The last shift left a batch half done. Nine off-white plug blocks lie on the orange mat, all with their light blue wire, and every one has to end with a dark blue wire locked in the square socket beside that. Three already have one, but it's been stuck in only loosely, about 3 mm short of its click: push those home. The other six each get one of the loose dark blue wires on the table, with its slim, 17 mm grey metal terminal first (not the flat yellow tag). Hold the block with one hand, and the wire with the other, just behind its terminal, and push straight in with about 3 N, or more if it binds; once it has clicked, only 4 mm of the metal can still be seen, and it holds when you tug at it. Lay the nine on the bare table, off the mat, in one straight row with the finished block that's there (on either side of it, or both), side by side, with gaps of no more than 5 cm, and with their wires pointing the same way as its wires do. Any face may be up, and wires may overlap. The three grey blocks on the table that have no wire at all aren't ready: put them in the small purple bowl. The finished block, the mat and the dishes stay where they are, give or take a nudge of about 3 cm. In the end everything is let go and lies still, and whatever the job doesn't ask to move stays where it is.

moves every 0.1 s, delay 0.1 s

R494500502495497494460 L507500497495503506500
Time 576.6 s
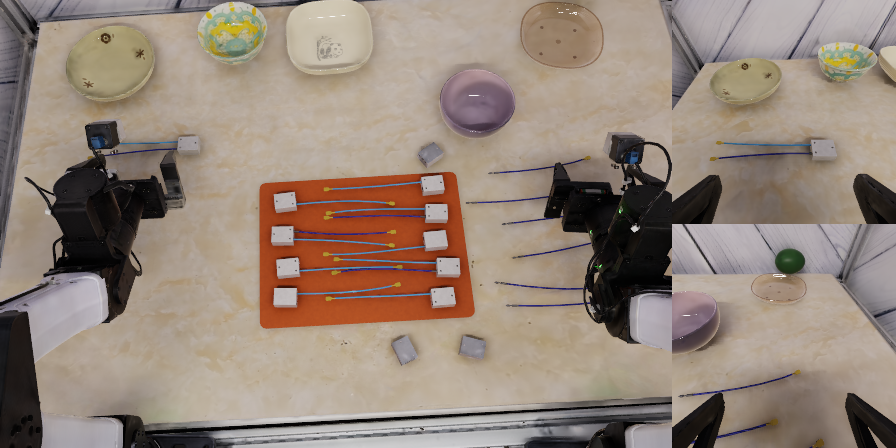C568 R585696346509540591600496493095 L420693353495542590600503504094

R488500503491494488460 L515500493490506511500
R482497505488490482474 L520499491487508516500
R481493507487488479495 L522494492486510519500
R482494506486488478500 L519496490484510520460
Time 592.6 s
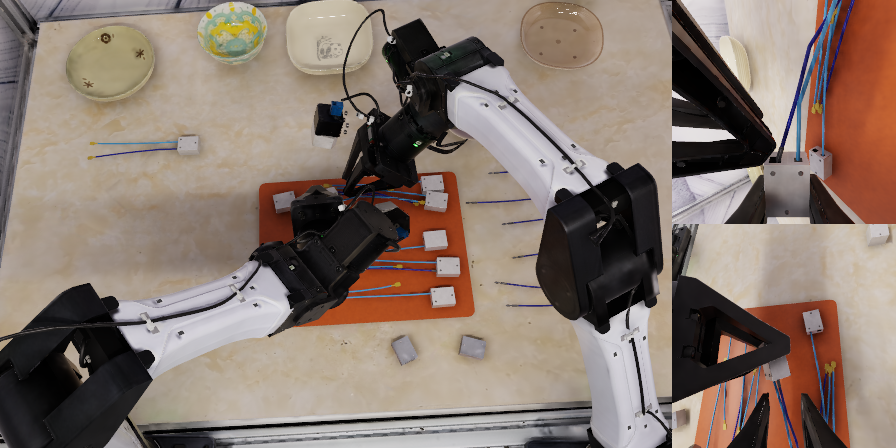C568 R497689339435572476492525597025 L486695337491556582504583444024

hold
hold
R500502501
R500502502
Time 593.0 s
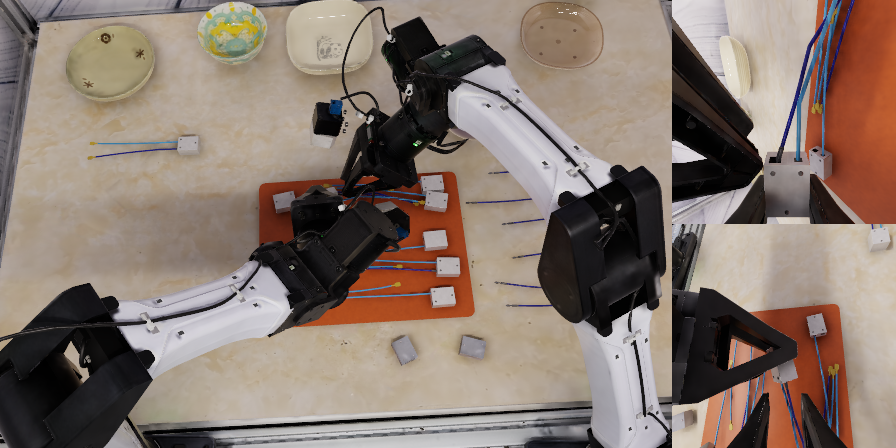C568 R497688338435572475492526596025 L486695337491556582504583444024

R500502502
R500502502
R501504501
R501504500
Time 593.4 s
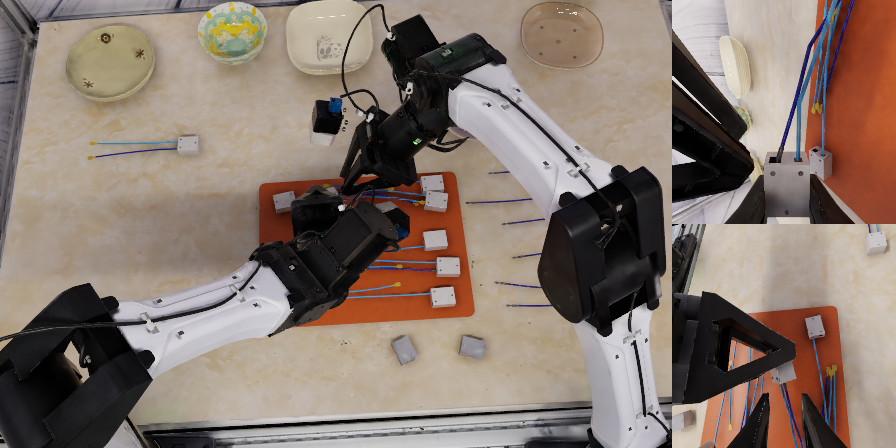C568 R496687339434572476492525596025 L486695337491556582504583444024

R501505500
R501504500
R501504500 L500501502500506496490
R501504500 L499501503500512492490
R501504500 L499501504500517489490
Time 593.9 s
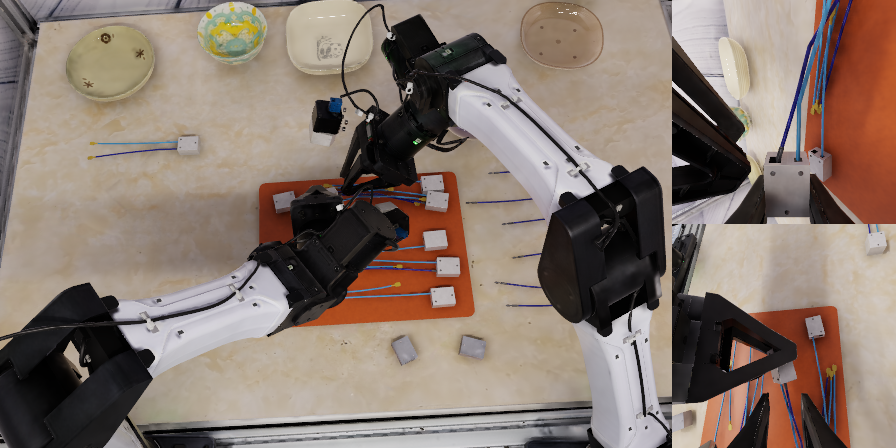C568 R496687339434572476492525596025 L485696337493557582503582443024

R501504500 L504494506502520485490
R501504500 L513488506504516487490
R501504500 L516487503505512490490
R501504500 L517487501504508493490
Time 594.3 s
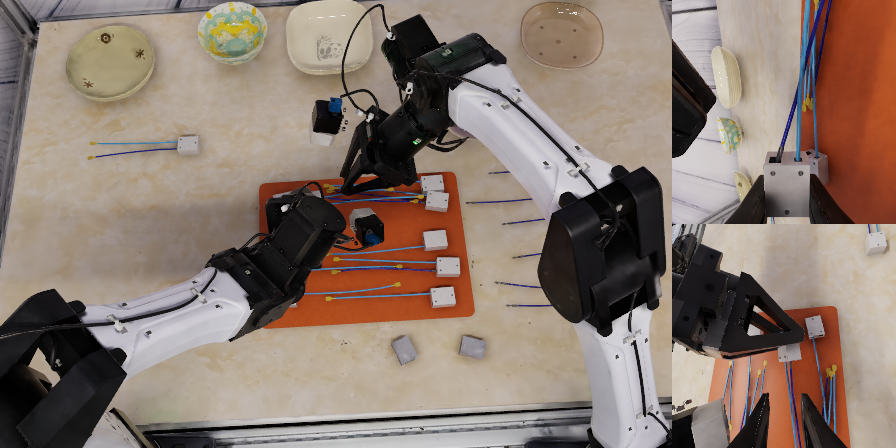C568 R496687339434572476492525596025 L482698338508559580503580441024

R501504500 L511490499503505495490
R500503500 L508492498503504496490
R500502499 L506492498503503497490
L504493499502502497490
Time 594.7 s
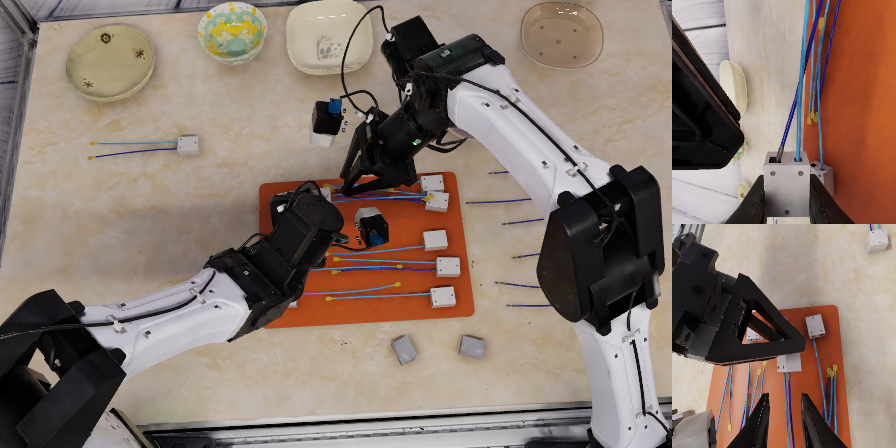C568 R496688339435572476492526596025 L484697339513557581503581442024

L503495500
L502498500
hold
hold
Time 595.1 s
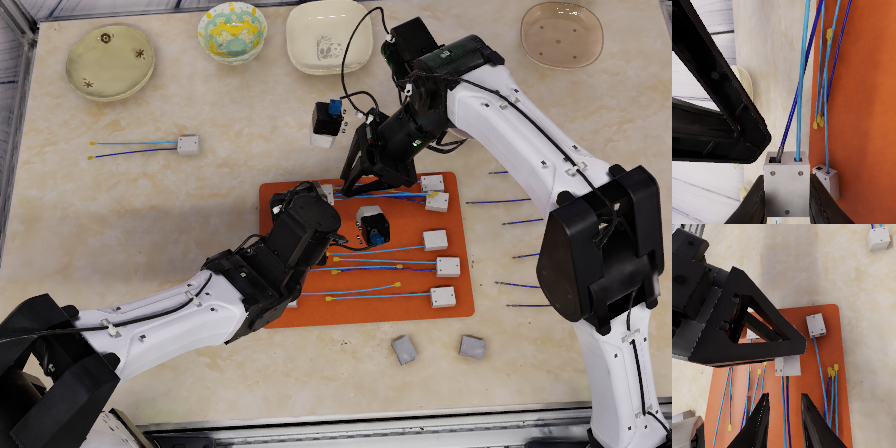C568 R497688339435572475492526596025 L485695339516555582504582444024

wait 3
R498500501500502505500
R497501501500503510500
R495499501500504515500
R492487506503505519500
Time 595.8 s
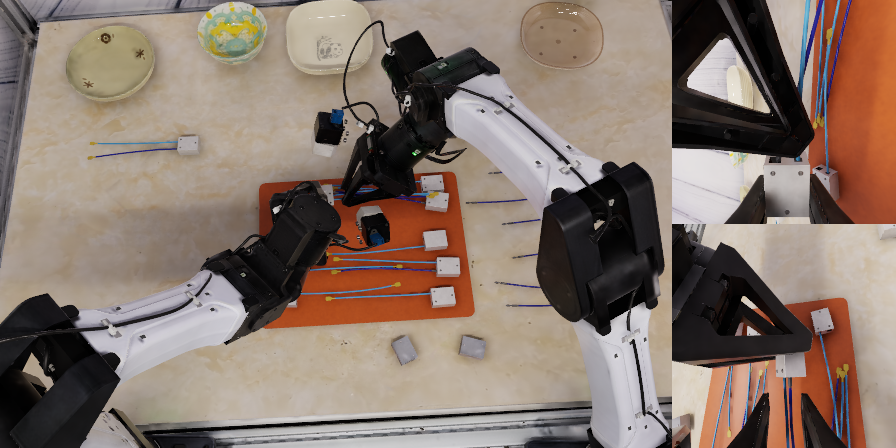C568 R497694336433569472493531595025 L485695339516555582504582444024

R492477510507504517500
R492475511508502513500
R493479509508501509500
R495485505506501507500
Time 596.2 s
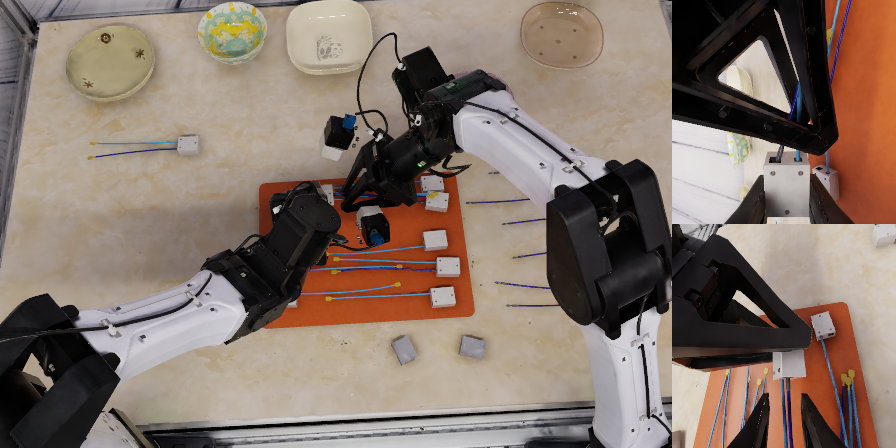C568 R496696337425562474493531595025 L485695339516555582504582444024

R497486502505501505500
R497483503504500504500
R497479505505500504500
R497478505505500504500
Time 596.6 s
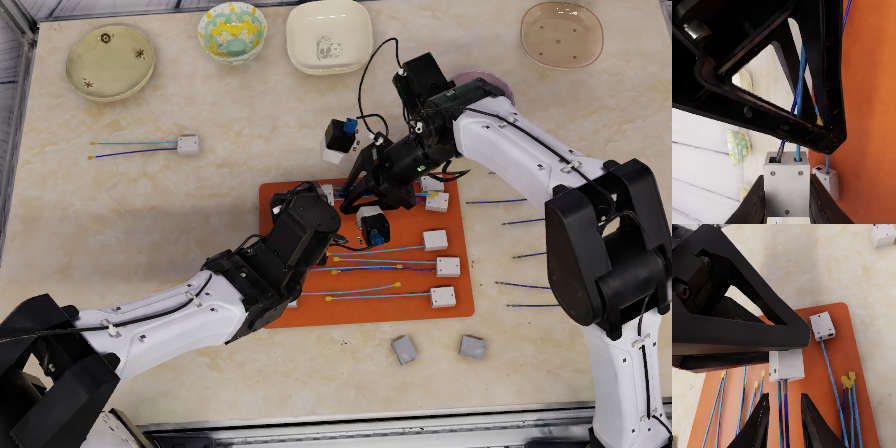C568 R496698336424560475493531595025 L485695339516555582504582444024

R497478505505500504500
R497478505505500504500
R497480505505500504500
R498485504504500503500
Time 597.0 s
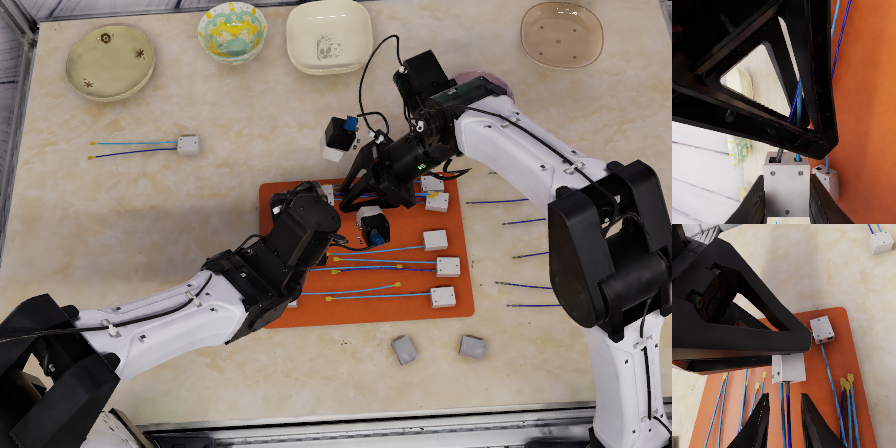C568 R495695337423560476492529595025 L485695339516555582504582444024

R499492503
hold
R501503501
R501503500
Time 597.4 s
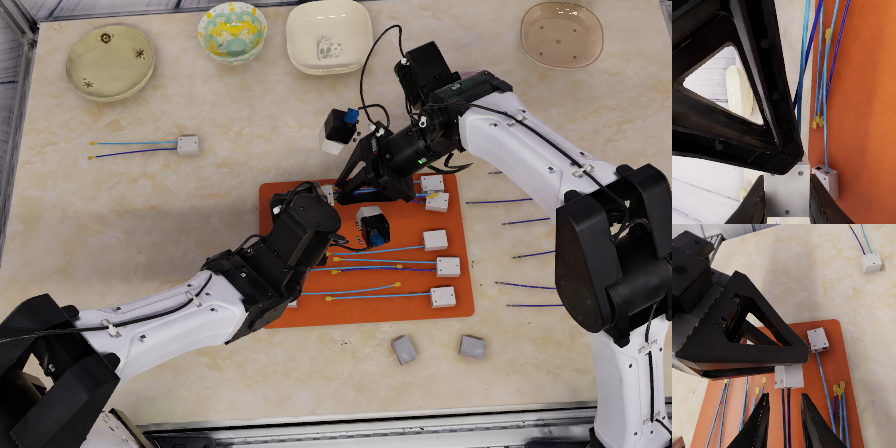C568 R495692338422558478492526596025 L485695339516555582504582443024

R501503500
R501503500
R500503500
R501503500
R500503500
R500503500
R500503500
R501503501
R502504502
R502504502
R501504501
R500505500
R500505499
R500505499
R500506499
R500505499
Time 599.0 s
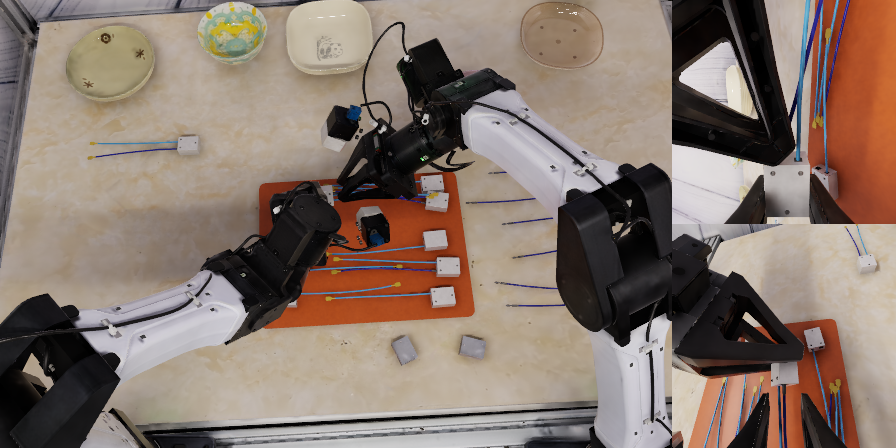C568 R495692339422558478492525596025 L485695339516555582504582443024

R500504499
hold
hold
hold
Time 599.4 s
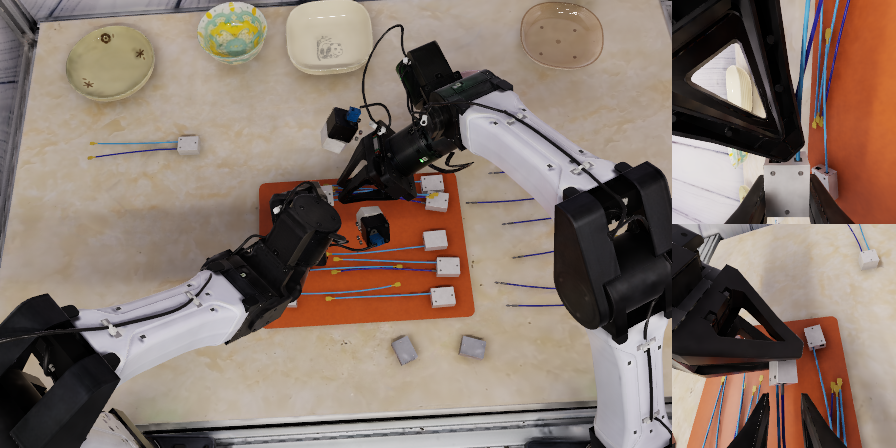C568 R495693338422558478492526596025 L485695339516555582504582443024

R500499500500500500475
R500499500500500500475
R500500500500500500492
hold
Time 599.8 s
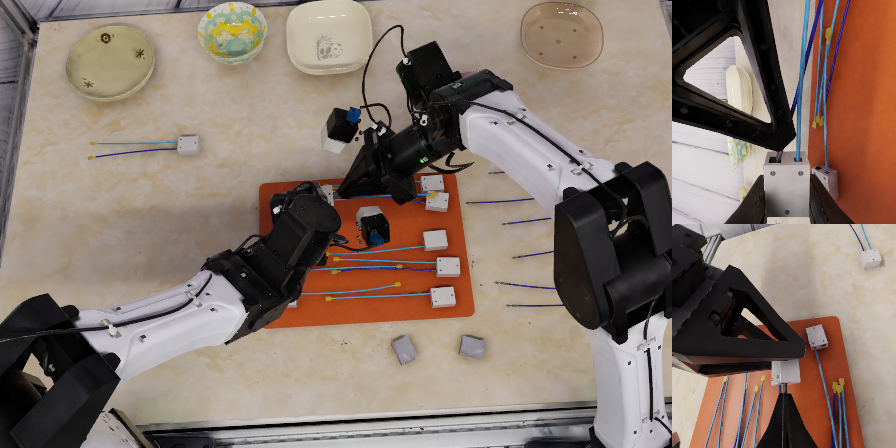C568 R495693338422558477492527596001 L485695339516555582504582443024

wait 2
R499499501501499493500
R499498501502497486500
R500498502502496480500
R501499500503495477500 L501501499
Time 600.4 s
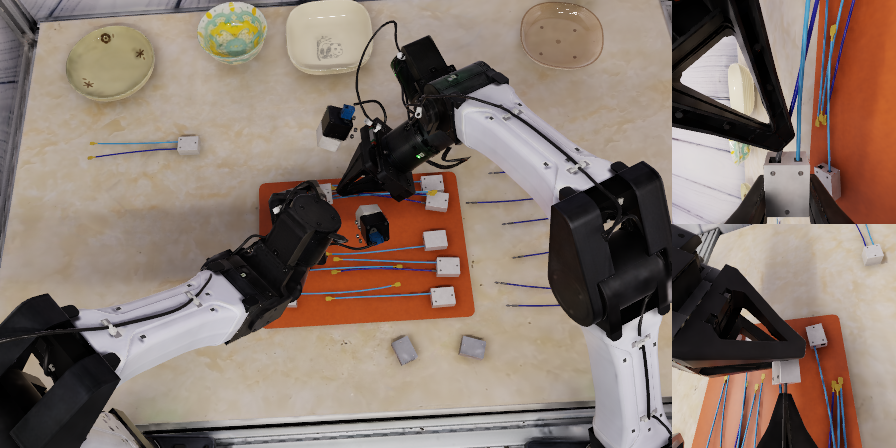C568 R495692339426563476492527596001 L484695339514554583505583445024

R503500499502495476500 L503502498
R504500498502494476500 L504502497498503500490
R501500497501495484500 L508501496499504499490
R498499496501497492500 L512499496499505498490
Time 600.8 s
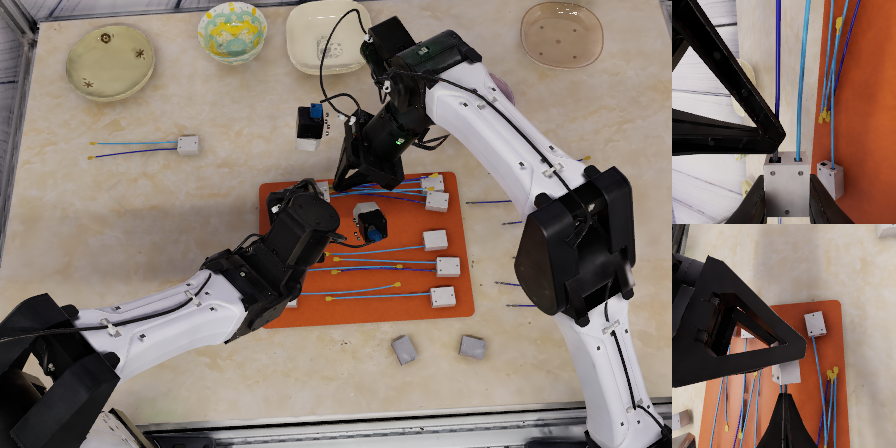C568 R494691339443578474492527596001 L483695340513554583505583445024

R495498495501498498500 L516497496499507496490
R490496496502498502500 L519494496500507495490
R489496498502498503500 L517494498501506495490
R488495499503498503500 L516493498501505496490
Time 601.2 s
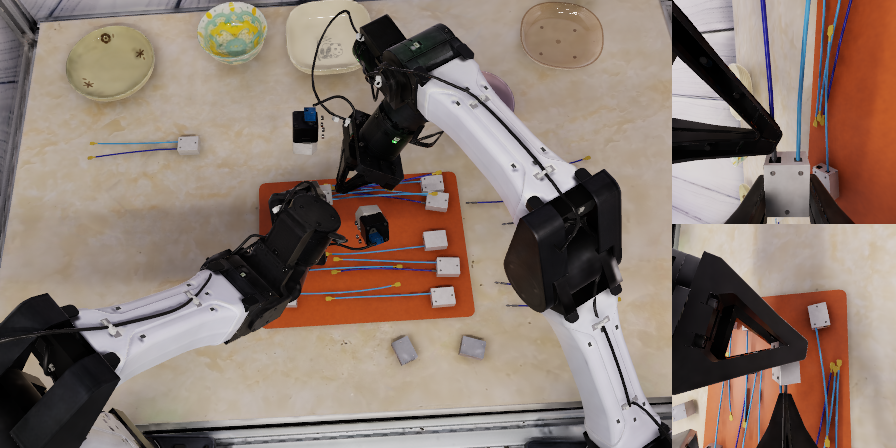C568 R495691339448581473493528596001 L485695339515555582505582444024

R488495499503498503500 L515493498501505496490
R487495499503498504500 L515493499501505496490
R487495499503498504500 L515493499501505496490
R487495499503498504500 L515492499502505496490
R491496500502498503500 L511494499501504497490
R494497500502499502500 L507495500501502498490
R499498502501500501500 L502496501501500499490
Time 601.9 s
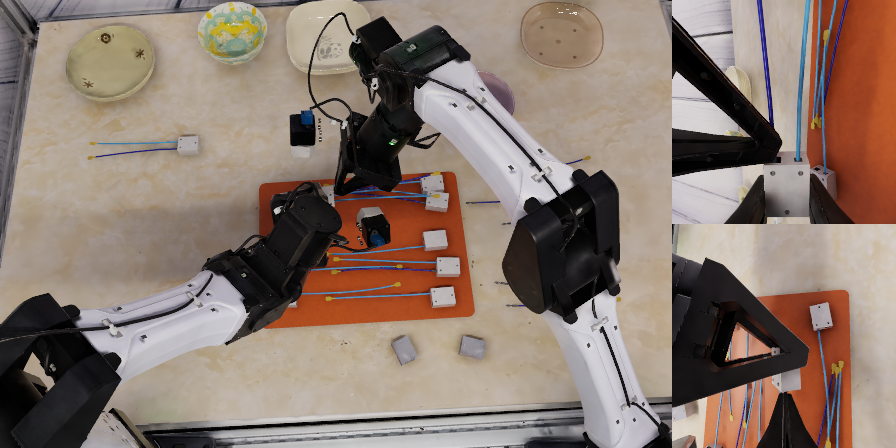C568 R494691338449582473492527596001 L485696339516556581504582443024

R501499502501500500500 L500497501501500500490
R503500503501501499500 L497499502501499501490
R506500503 L494500502501498502490
R507501503501501498500 L493500502501498502490
R506501503 L493500502501498502490
R506501503 L493500502501498502490
R506501503 L493500502501498502490
R506501503 L493500502501498502490
R506501503 L494500502501498502490
R506501503 L494500502501498502490
R506501503 L494500502501498502490
R506501503 L494500502501497502490
R506501502 L494500501500497502490
R505501501 L494500501
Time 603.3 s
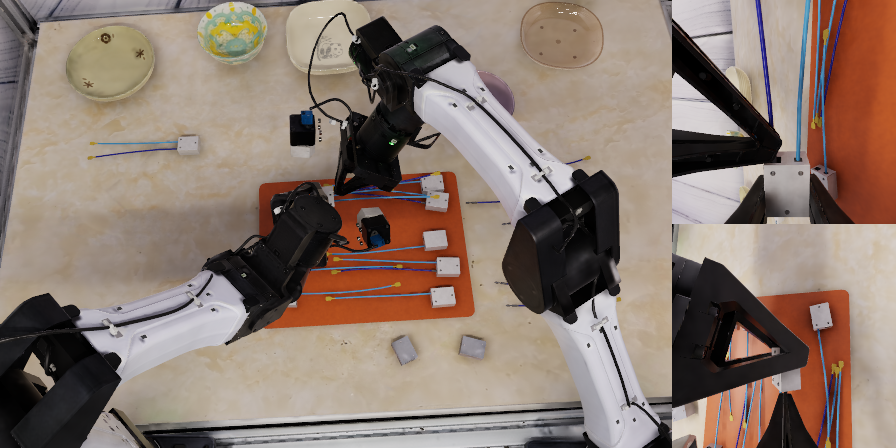C568 R494691338449582473492527596001 L485696339516556582503582443024

R504501501 L495501501
R505499501 L496499502
R505498501 L496499502
R504498501 L497499502
R504498501 L497499502
R504498501 L497499502
R504498501 L497499501
R504498501 L498499501
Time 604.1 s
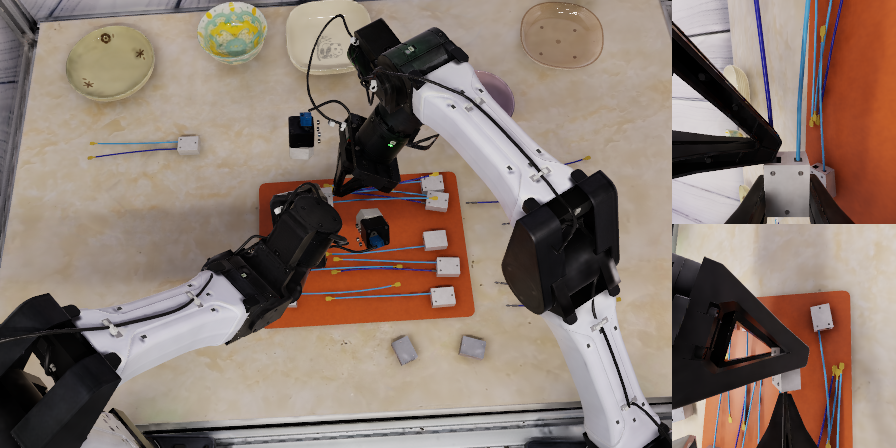C568 R494692338449582473492527596001 L485696338515556581503582443024

R504499501
R503499501
R503499501
R502500501
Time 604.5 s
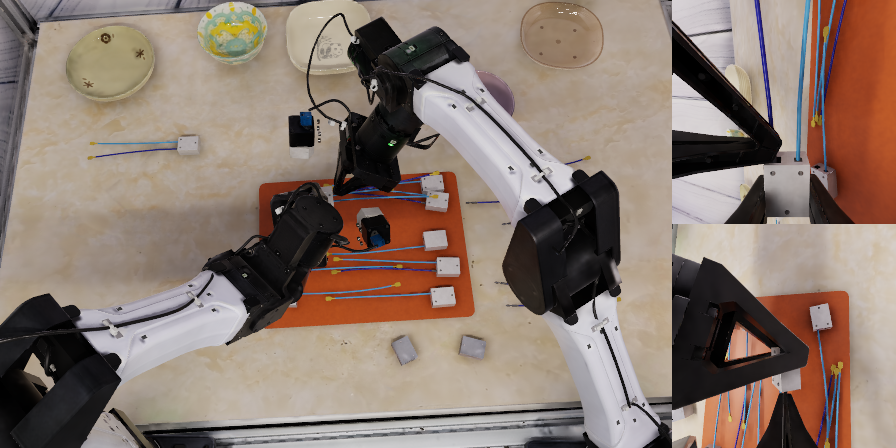C568 R494691338449582473492526596001 L485696338515556582503582443024

R502501501 L498501500
R502501501 L498501500
R500500500499500500524 L500500500500501500490
R498500500499500501524 L502499499
R497499499499500502516 L503500499
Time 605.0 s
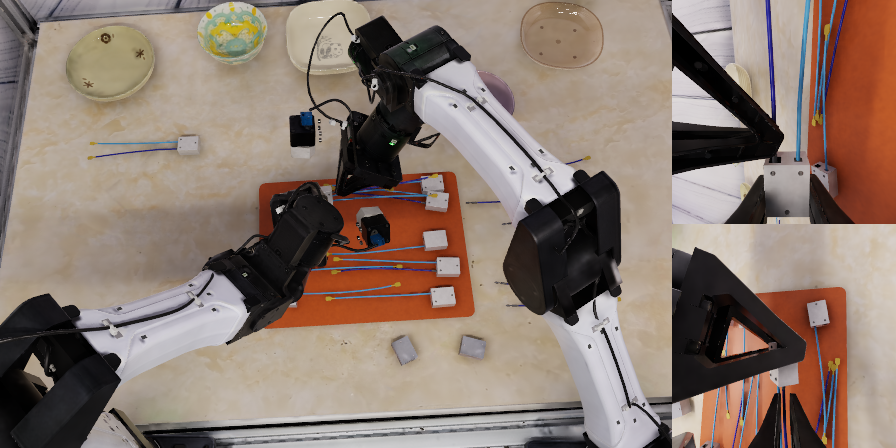C568 R496691340451584476493524597015 L484696338513556582503582443024

R490499492497498504500 L507498500501503497490
R485495488496498507500 L509497500501504495490
R484492487496498511500 L510497500501504495490
R483488486496498513500 L510497500501504495490
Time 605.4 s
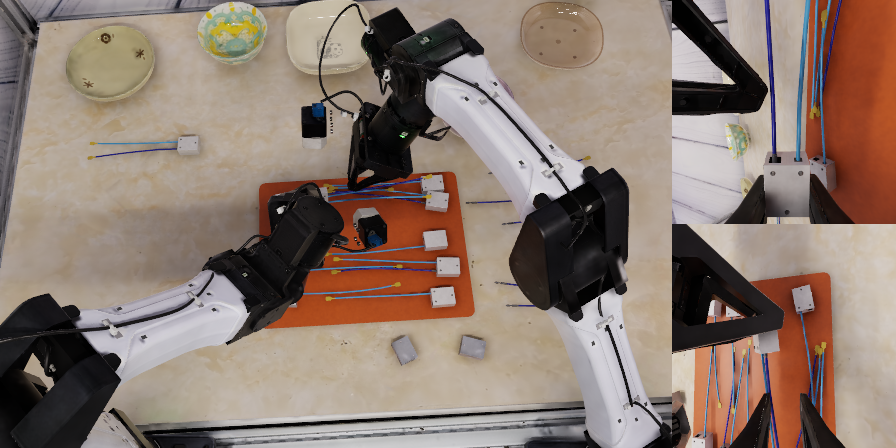C568 R499692342452585478496523597023 L483696338511557582502582443024

R482485487496499515500 L510496500501504495490
R481482489496499520500 L509497500501504495490
R482483487496500523500 L507498499500503496490
R481486487495499520500 L505499499500502498490
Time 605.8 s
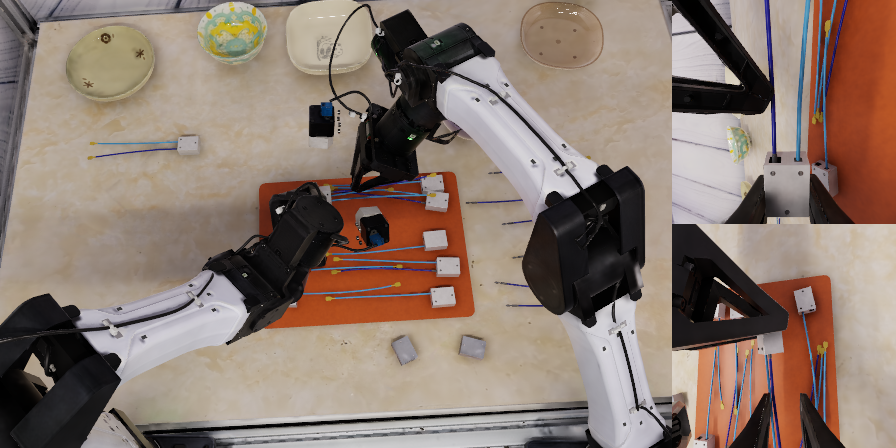C568 R500691341447582479497523597023 L484696339514556582503582444024

R478487489497498517500 L502500499
R475487491498497514500 L501500500
R476489488496496512500
R478489486495496510500
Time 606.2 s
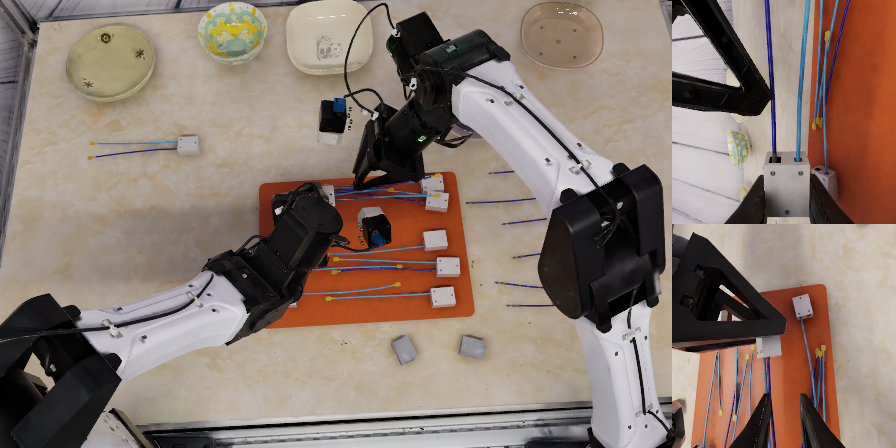C568 R501690342441578480497523597023 L485695339516555582504582444024

R479489486495496510500
R482490488496497509500
R484492489496497507500
R489494492497498505500
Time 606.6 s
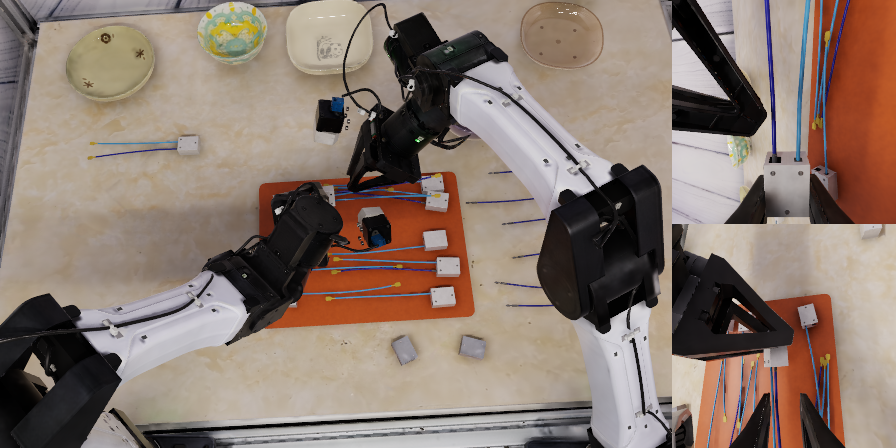C568 R498689340437575478495524597023 L485695339516555582504582444024

R494496496498499504500
R498498499
hold
R502501501
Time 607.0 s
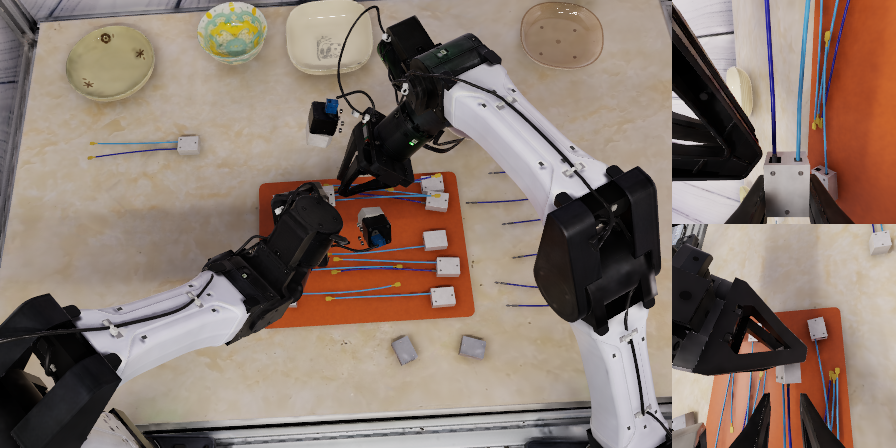C568 R495687338435571475492526596023 L485695339516555582504582444024

R502502501
R502502501
R502502500
R502502500
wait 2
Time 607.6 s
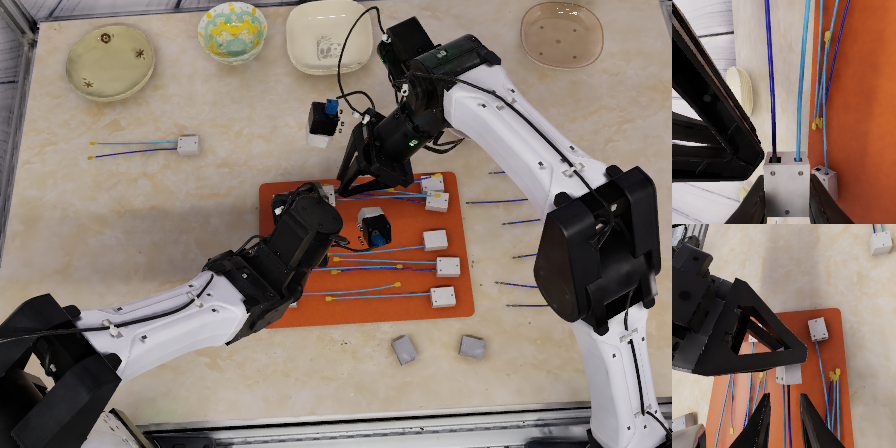C568 R495688338434571475491527596023 L485695339516555582504582444024

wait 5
R511491503
R522482506
R535485509502500498500 L497499501497497496490
R544491512505500498500 L494499502495494492490
R547501509505499497500 L492499504493492488490
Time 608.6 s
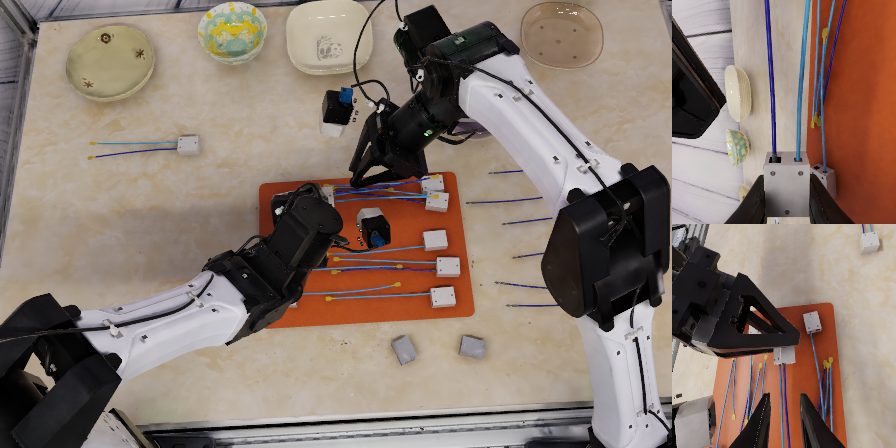C568 R501684341434571476493526596023 L485696338515556581504582442024

R547507506505498496500 L493496505492490485490
R545510505505497495500 L494493506491489483490
R545511505506497495500 L496490505492489482490
R545512506506497496500 L496490505492489481490
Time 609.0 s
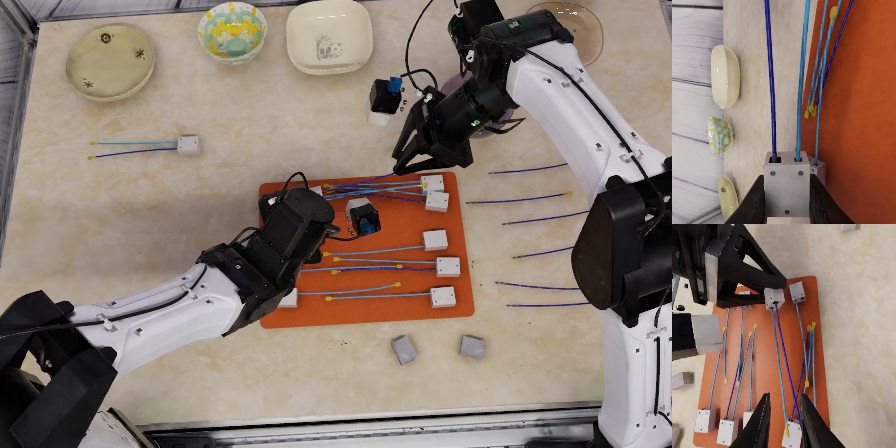C568 R516685345435574481496521598023 L481698339512562578517576437024

R545513506506497496500 L495490504492488481490
R544514507506497496500 L495488505492488481490
R542518506506496496500 L496486505493488481490
R541521506506496496500 L496485505493488482490
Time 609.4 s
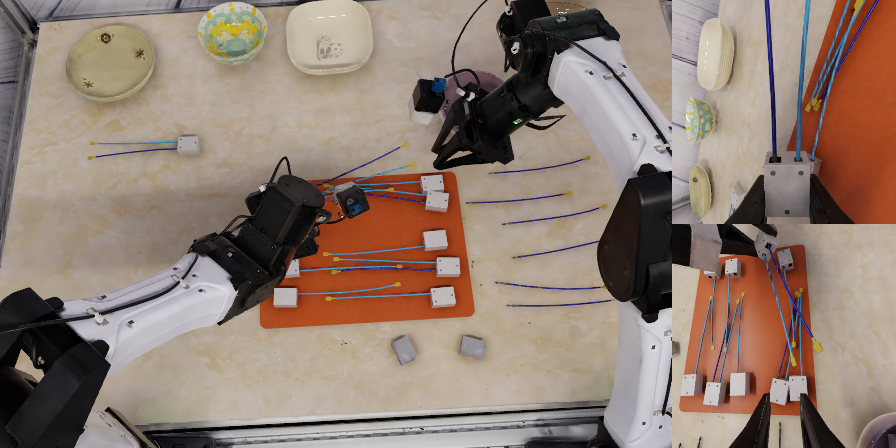C568 R530689349437576486497516599023 L478699340511567574534567434024

R540524506506496496500 L496486505492487482490
R539527508507497496500 L496486505492487482490
R539529508506497496500 L495487505493487482490
R539531509506497496500 L494489503492487483490
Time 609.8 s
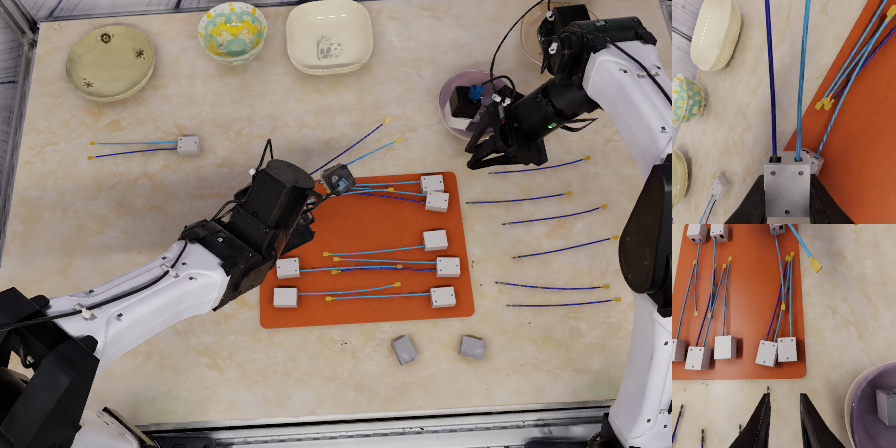C568 R543695351439579490497511599023 L475699342510571570551557435024

R539532509506497496500 L494488503492486484490
R539536508504497496500 L495486504493486483490
R539540507503497496500 L495487505493486483490
R526535504500496497500 L493489504492484483490
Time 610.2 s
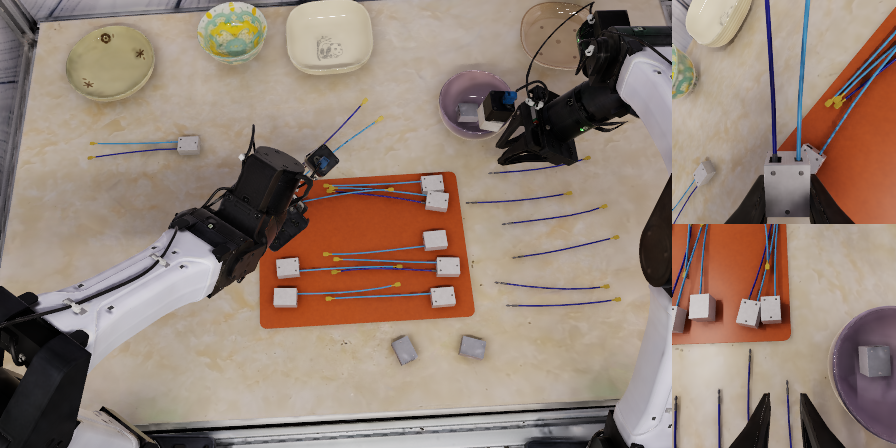C568 R555699355441581498498502600023 L472699343510575566566545439024

R514529500498496498500 L491489505490481482490
R504522497497496498500 L491489506490479481490
R500517497497497499500 L490491505489478481490
R500517497497497499500 L489496503487478482490
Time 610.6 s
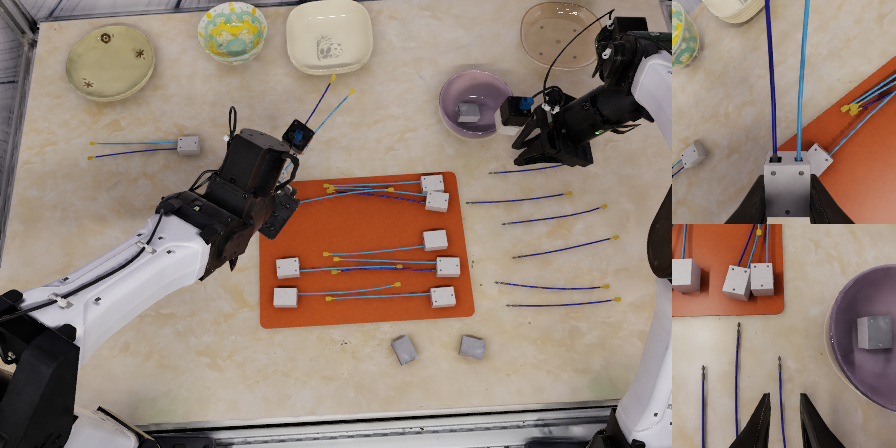C568 R560703357442582499498500600023 L468697344509578562581530450024

R499516496496498499500 L489498503486478482490
R499515497497498499500 L488500503486477483490
R499510497 L488501502486477483490
R499504499 L488501501486476484490
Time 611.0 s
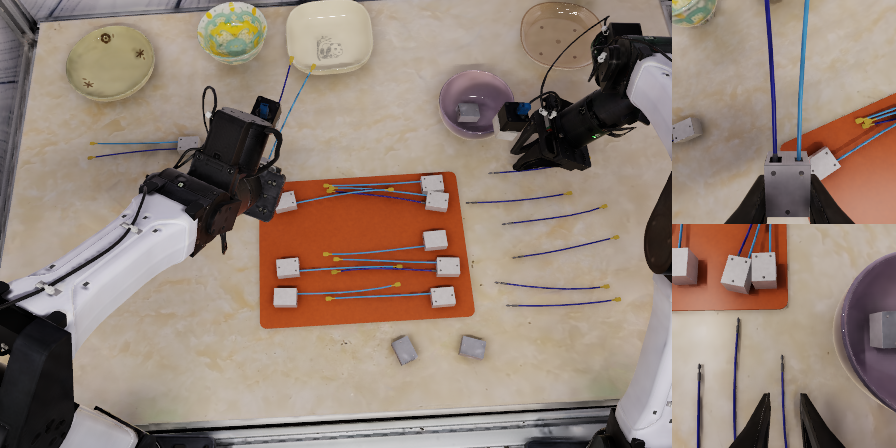C568 R561707356443582496496502600023 L464696346509583555594512468024

L489500501487476485490
L489499502487475485490
L488499501487475486490
L487500502487474486490
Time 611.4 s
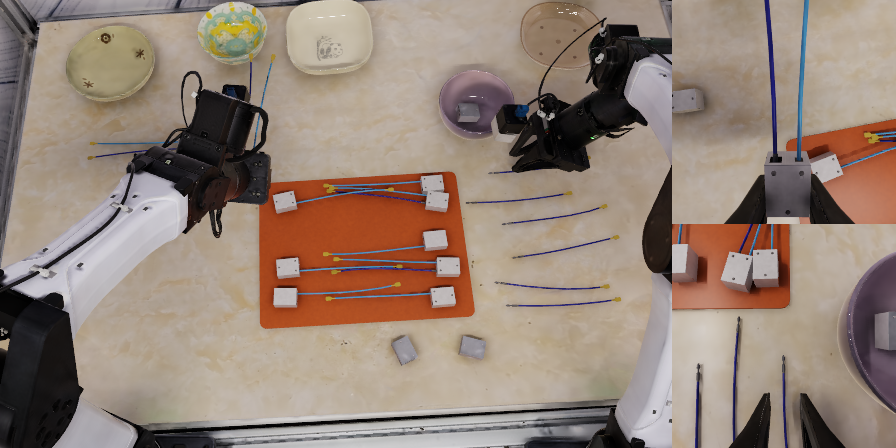C568 R560707356444582496495502600023 L460696348508587548599497490024

L487500501486474487490
L487500500486474488490
L487500500487474488490
L486500499487473489490
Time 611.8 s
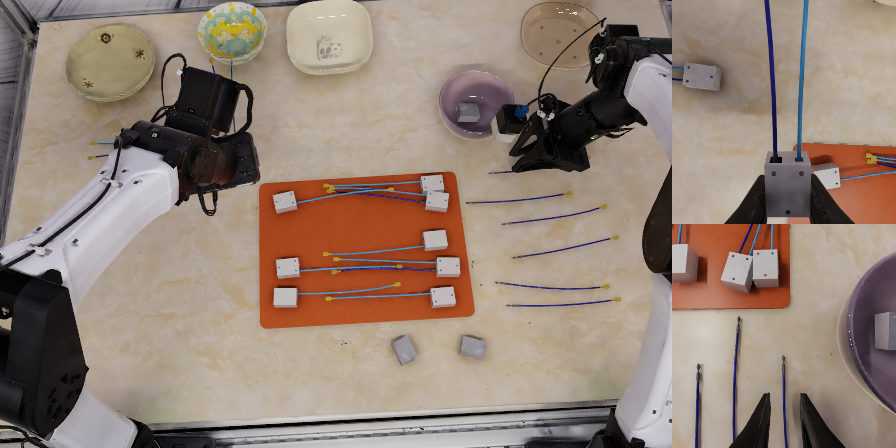C568 R560707356444582496495502600023 L456696350507591541598486516024

L486501499487473490490
L487501499487473490490
L486501498487473491490
L486500498486472491490
